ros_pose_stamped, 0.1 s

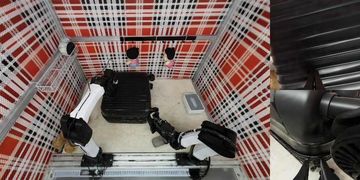R 241 -44 108, 78 57 -28, 59 -81 -1, 23. L 366 208 231, 36 -7 -93, -25 -97 -2, 0. Camera -121 55 878, 64 0 -77, -1 -100 -1
right_pose: {position: {x: 0.2408, y: -0.0440, z: 0.1077}, orientation: {x: -0.763, y: -0.243, z: -0.568, w: 0.190}}
right_gripper: {position: 0.0234}
left_pose: {position: {x: 0.3655, y: 0.2080, z: 0.2313}, orientation: {x: 0.975, y: -0.125, z: 0.185, w: 0.013}}
left_gripper: {position: 0.0000}

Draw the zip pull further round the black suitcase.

right_pose: {position: {x: 0.2379, y: -0.0415, z: 0.1053}, orientation: {x: -0.760, y: -0.256, z: -0.565, w: 0.192}}
right_gripper: {position: 0.0236}
left_pose: {position: {x: 0.3475, y: 0.2111, z: 0.2078}, orientation: {x: 0.985, y: -0.123, z: 0.123, w: 0.010}}
